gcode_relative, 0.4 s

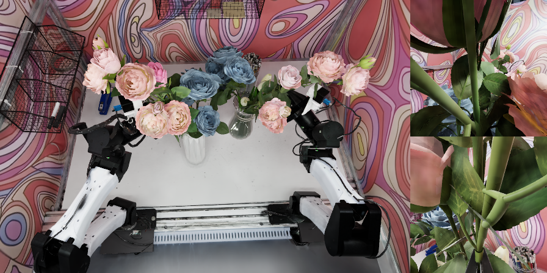R 309 -221 348, 76 56 33, 63 -77 -11, 2. L 215 103 429, 35 -87 35, -93 -38 -2, 4. Camera -157 35 964, 46 -2 -89, -4 -100 0

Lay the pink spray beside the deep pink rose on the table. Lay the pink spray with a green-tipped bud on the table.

T1 G91 G1 X-11.6 Y-18.7 Z59.2 A0.5 B0.2 C0.4 S0.0
T2 G91 G1 X-3.6 Y15.2 Z68.3 A0.6 B-0.5 C-4.9 S0.0
